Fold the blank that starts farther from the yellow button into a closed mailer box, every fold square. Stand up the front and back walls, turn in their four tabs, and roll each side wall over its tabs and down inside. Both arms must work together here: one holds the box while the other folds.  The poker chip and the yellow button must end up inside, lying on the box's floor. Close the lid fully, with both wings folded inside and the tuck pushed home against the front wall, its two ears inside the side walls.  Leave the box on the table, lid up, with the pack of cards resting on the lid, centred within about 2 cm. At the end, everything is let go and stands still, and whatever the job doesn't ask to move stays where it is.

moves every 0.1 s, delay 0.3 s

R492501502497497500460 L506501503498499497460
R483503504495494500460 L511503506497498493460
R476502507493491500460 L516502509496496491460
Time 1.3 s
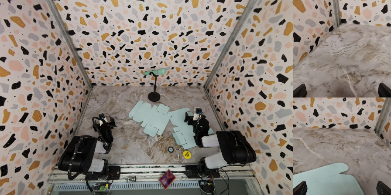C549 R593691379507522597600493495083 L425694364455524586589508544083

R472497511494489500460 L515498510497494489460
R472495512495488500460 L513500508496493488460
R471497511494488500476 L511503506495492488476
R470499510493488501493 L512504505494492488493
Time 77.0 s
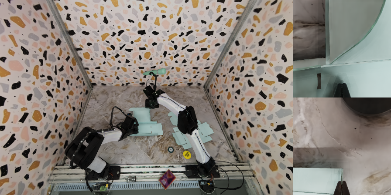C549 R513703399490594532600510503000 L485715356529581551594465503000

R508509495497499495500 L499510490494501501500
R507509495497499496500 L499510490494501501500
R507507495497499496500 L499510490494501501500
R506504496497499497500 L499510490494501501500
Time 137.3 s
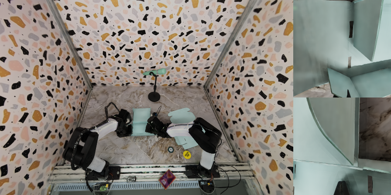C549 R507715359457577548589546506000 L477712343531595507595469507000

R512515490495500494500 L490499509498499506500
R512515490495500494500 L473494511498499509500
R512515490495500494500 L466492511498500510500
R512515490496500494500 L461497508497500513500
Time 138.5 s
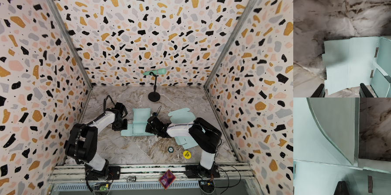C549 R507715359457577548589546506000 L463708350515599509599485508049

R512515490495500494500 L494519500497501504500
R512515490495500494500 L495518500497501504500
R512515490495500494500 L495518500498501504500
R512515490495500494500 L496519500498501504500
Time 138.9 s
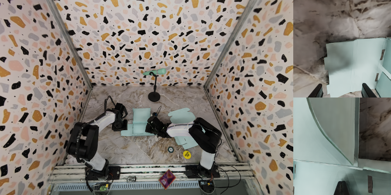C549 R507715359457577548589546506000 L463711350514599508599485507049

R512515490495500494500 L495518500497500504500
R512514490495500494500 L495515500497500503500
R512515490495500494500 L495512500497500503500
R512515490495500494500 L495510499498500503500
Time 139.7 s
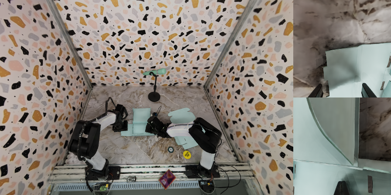C549 R507715359457577548589546506000 L462715351513599507599486508049

R512515490495500494500 L497504500
R512515490495500494500 L497504500
R512516490495500494500 L504503501
R513517489495500494500 L511503501499502502500
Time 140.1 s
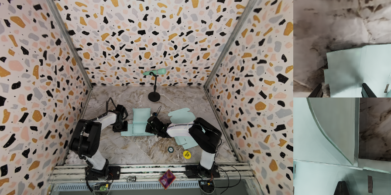C549 R507715359457577548589546506000 L462716350513599506599487508049

R513518489495500494500 L516503503
R514518488495500494500 L520502504
R514518488495500494500 L517501503
R514518488495500494500 L513501502
R514518488495500493500 L511496502499499497500
R513518489495500493500 L512492502499500497500
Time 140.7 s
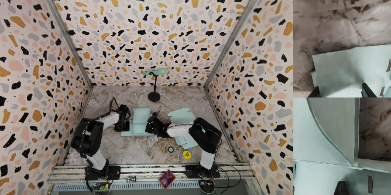C549 R507715359457576548589546506000 L465716351508600506600492505049

R514518488495500493500 L512487502499500496500
R514518488495500493500 L512483502499500496500
R513518488495500493500 L517479502501500494500
R514519489495500493500 L520475502504500492500
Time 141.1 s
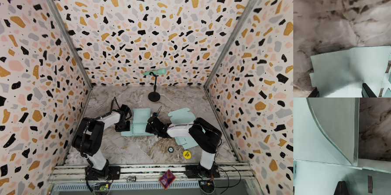C549 R507715359457576548588546506000 L466715351507600506600493506049

R513518489494500493500 L519478502504499493500
R513518489494500493500 L518478503506499487500
R513518488494500493500 L515481503507498482500
R513518489494500493500 L511486503509497480490
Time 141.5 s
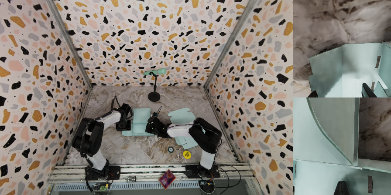C549 R507715359457576548588546506000 L469712351509599507599490505049

R514518489494500493500 L507491503511497481490
R514518488494500493500 L502495505511498492488
R513518488494500493500 L500495508510499502494
R514518489494500493500 L499494510509499506500
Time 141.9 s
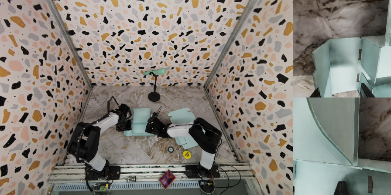C549 R507715359457576548588546506000 L471710350523597512597476507040

R514518489494500493500 L496496508508499510495
R513518488494500493500 L494498506508499513495
R513518488494500493500 L492499505507498514500
R514518489494500493500 L492500505507498517500
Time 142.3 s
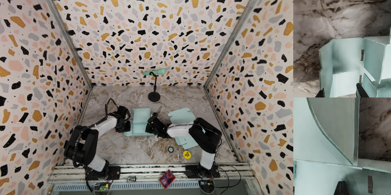C549 R507715359457576548588546506000 L470711350520596517598479506033

R513518488494500493500 L491500505507498520500
R513518488494500493500 L493500505505498515492
R514518489494500493500 L493500505503497508492
R513518489494500493500 L494497505502496503473
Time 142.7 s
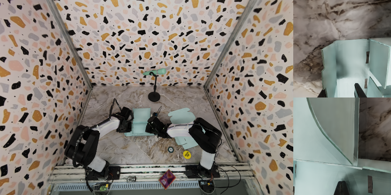C549 R507715359457576548588546506000 L469712350505597523600494503031

R513518488494500493500 L496496505502497502477
R513518488494500493500 L497496505502497501492
R514518489495500493500 L499496504
R513518489495500493500 L499497504
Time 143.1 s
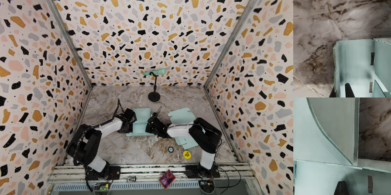C549 R507715359457576548588546506000 L468713350498597524600501504001

R513518489495500493500 L499497504
R513518489495500493500 L499497504
R513518489495500493500 L499497504
R513517489495500493500 L499497504
R513517489495500494500 L499497504
R512517489495500494500 L499498503
R513517489495500493500 L499498503
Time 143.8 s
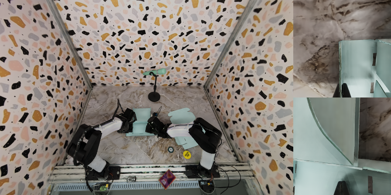C549 R507715359457576548588547506000 L468713350498597524600501504001

R513517489495499493500 L499498503
R512517489495499493500 L499498503
R512517489495500493500 L499498503
R512517489495500493500 L499498503
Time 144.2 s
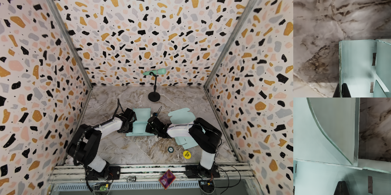C549 R507715359457576549588547506000 L468713350498597524600501504001

R513517489495500493500 L499499503
R513517489495500493500 L500499503
R512517489495499493500 L500498503
R513517489495499493500 L500499503
R513517489495500493500 L500499503
R512517489495500493500 L500499503
R513517489495500493500 L500499503
R513517489495500493500 L500499502
R513517489495499493500 L500499502
R513517489495500493500 L500499502
R513517489495500493500 L500499502
R513517489495500493500 L500499502
R513517489495500493500 L500499502
R513517489495500493500 L500499502
R513517489495500493500 L500499502
R513517489495499493500 L501492501
R513517489495499493500 L502486499
R513517489495500493500 L506478499
R513517489495500493500 L510474499
R513517489495500493500 L516475499
R512517489494499493500 L519478499
R512517489494499494500 L520484499
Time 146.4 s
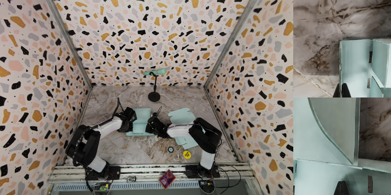C549 R507715359457576549588547506000 L469708351498597524600501504001

R512517489494499494500 L519489500
R513518489494500493500 L516495500
R513518489495500493500 L513499500
R513518489494500493500 L508500500
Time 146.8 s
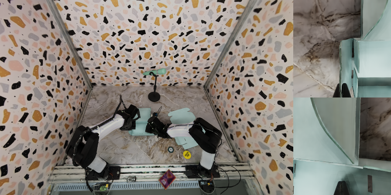C549 R507715359456576549588547506000 L476702351499597525600500505001

R513518489494500493500 L506501500
R513518489494499493500 L505501501500501501514
R513518489495499493500 L504501501500501501506
R513518489495499493500 L505502499
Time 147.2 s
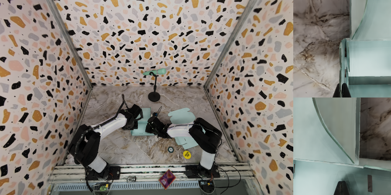C549 R507715359457576549588547506000 L477701351498597525600501506002

R512518490495499493500 L504509488494505501500
R512518490495499493500 L502512483491506502500
R513518490495499493500 L501512483491505502500
R512518490495499493500 L501512484492505502500
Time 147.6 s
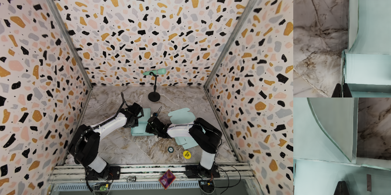C549 R508715359457576548588546506000 L478698356497595532599500510003

R512518490495499493500 L501511484492504501519
R512518490495499493500 L500510485492504501519
R512517490495499494500 L499505490496502501511
R512517490495499494500 L499499498
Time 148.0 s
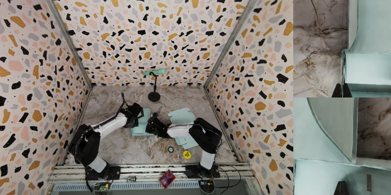C549 R508715359457576548588546506000 L478700354497596529600501508011

R512518490495499494500 L500497502
R512518490495499493500 L500497503
R512518490495499493500 L499483505
R513518490495499493500 L499470506
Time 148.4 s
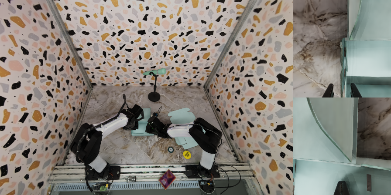C549 R508715359457576548588546506000 L478702351496597523600502506021

R512518490495499493500 L499459507
R512518490495499493500 L499452508503500498500
R512518490495499493500 L491463503503500497500
R512518490495499494500 L482475499501499495500
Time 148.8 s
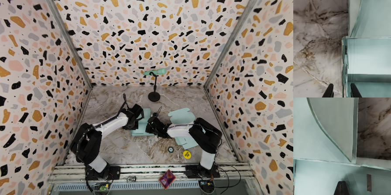C549 R508715359457576548588546506000 L479698351496597523600503505021

R512518490495499494500 L472488498501499494500
R512518490495499493500 L467497498501499493500
R513518490495499493500 L471509498501501494500
R513518490495499493500 L478515502503502494500
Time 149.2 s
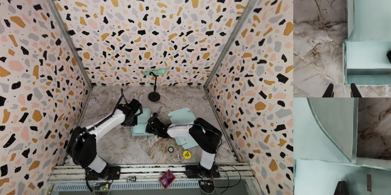C549 R508715359457576548588546506000 L475690352500597525600499506021

R512518490495499493500 L492518507504502495528
R512518490495499493500 L501519510505502496528
R512518490495499493500 L517510515511501496515
R512518490495499493500 L527506517514500497500
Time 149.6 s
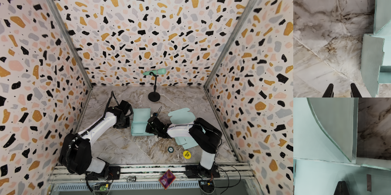C549 R508715359457576548588546506000 L465696348502598520600496507034

R512518490495499493500 L534501520520499498500
R512517490495499494500 L534497523524496499500
R512517490495499494500 L525497525527493499500
R512518490495499493500 L519496527529491498500
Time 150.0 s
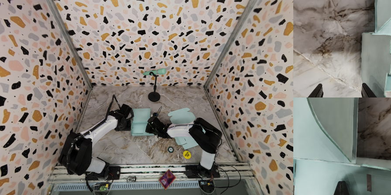C549 R508715359457576548588546506000 L471701349505596526600495501049

R513518490495499493500 L512495527527491496500
R512518490495499493500 L507492527525492495500
R512518490495499493500 L504490527524493495500
R512518490495499493500 L504490524523494496500
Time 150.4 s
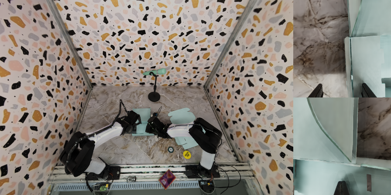C549 R508715359457576548588546506000 L477706350502590543600498501049

R512518490495499493500 L504492522521495497500
R512518490495499494500 L503494521520495498500
R512517490495499494500 L503496520516495499500
R512518490495499493500 L503499518513496500500
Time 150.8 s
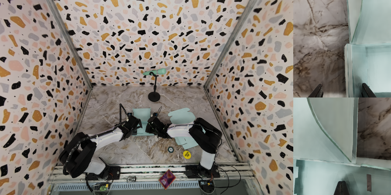C549 R508715359457576548588546506000 L477709352501583555600498502049

R512518489495499493500 L503500516510496501500
R513518490495499493500 L502500513508496502500
R512518490495499493500 L501500512507497503500
R512518490495499493500 L500501511506497503500
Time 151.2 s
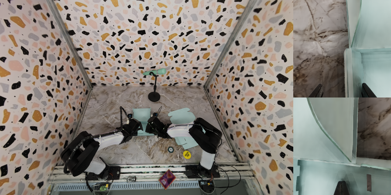C549 R508715359457576548588546506000 L477711354499579562600499503049

R512518490495499493500 L500499511506497502500
R512518490495499493500 L500499510506497503495
R512518490495499493500 L500500508505498503495
R512517490495499494500 L500500508504498502500
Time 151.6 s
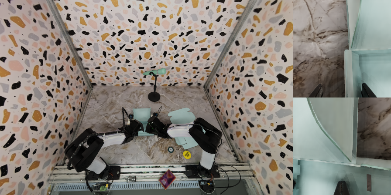C549 R508715359457576548588546506000 L477713355495577563600503504048

R512517490495499494500 L499498508504498501500
R512517490495499494500 L500496508504498501483
R512518490495499493500 L500495508505498501483
R512518490495499493500 L500495508505498501491
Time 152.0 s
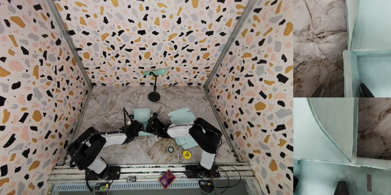C549 R508715359457576548588546506000 L478714355494577563600505504045

R513518490495500493500 L498495508504497501500
R512518490495500493500 L498495508504497501500
R512518490495499493500 L499495507504498500500
R512518490495499493500 L500495506503498500487
